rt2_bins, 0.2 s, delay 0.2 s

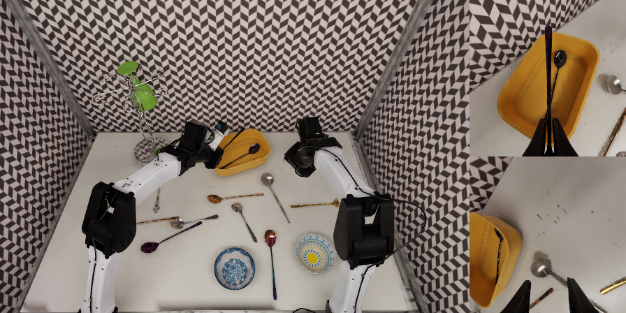R 484 -246 131, 47 8 -88, -60 -69 -39, 39. L 533 12 136, 61 -46 -65, -65 -75 -8, 7. Camera -88 -41 889, 62 0 -78, 0 -100 0

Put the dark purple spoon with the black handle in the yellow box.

0 128 128 128 128 128 128 146 139 119 112 130 131 128 255
